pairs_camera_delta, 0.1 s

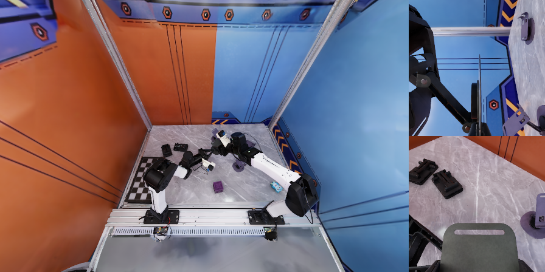R 90 57 820, -61 -13 78, 69 -56 45, 59. L 51 102 859, 85 -42 31, 2 62 79, 2. Camera 885, 0 -64 -76

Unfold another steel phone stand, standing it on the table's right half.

R: position x=-15 y=-33 z=-18 rotation rx=+10.5 ry=-9.6 rz=+8.0 grip=-16 | L: position x=-8 y=+5 z=+14 rotation rx=-2.6 ry=-2.7 rz=-0.7 grip=-2
